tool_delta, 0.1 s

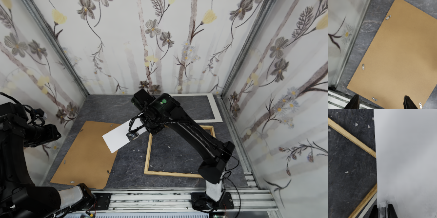R -63 537 332, -21 94 28, -59 -35 73, 9. L -511 555 283, -14 93 35, 92 0 38, 50. Camera 803, 0 77 64, 100 -1 0

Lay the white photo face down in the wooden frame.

R456483474496492517491 L500500500500500500501
